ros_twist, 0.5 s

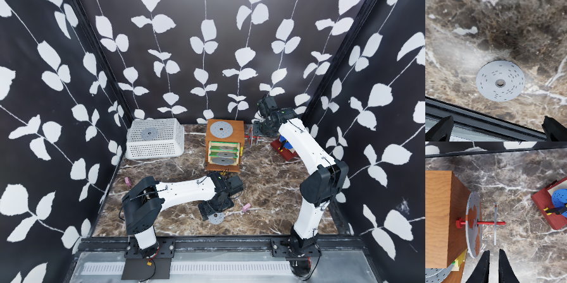R 444 -187 248, 53 -3 -85, -8 -100 -1, 13. L 128 32 79, -2 -1 -100, 43 -90 0, 94. Camera -122 56 856, 64 -1 -77, -1 -100 1

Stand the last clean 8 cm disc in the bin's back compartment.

right_twist: {linear: {x: -0.001, y: 0.002, z: 0.003}, angular: {x: 0.00, y: -0.01, z: 0.00}}
right_gripper: {position: 0.011}
left_twist: {linear: {x: 0.001, y: -0.001, z: 0.000}, angular: {x: -0.01, y: 0.00, z: -0.01}}
left_gripper: {position: 0.095}
